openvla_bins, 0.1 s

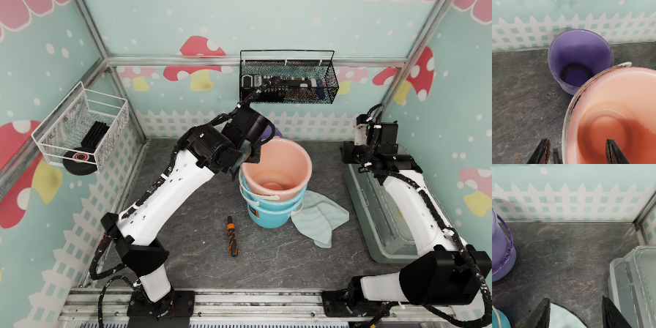R 350 -54 782, -1 -25 97, 100 1 1, 42. L -3 -50 664, 13 -16 98, 99 8 -12, 41. Camera 848, 2 -64 -77

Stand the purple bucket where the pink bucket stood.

128 128 128 128 128 128 115 123 123 137 127 127 127 115
